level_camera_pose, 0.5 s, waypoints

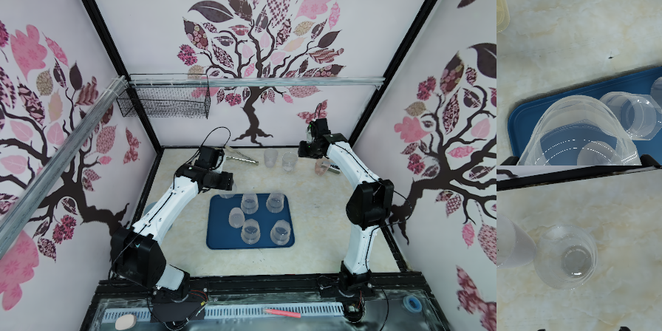R 265 681 656, -12 81 57, 99 17 -2, 40. L -97 670 481, 27 82 50, 96 -17 -24, 71. Camera 878, 1 76 65, 100 -1 0
R566670414488581557599517498040 L476667370527582550596483476071

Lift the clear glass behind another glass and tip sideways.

R568678418496584554600506497040 L472673369514586549596500473031
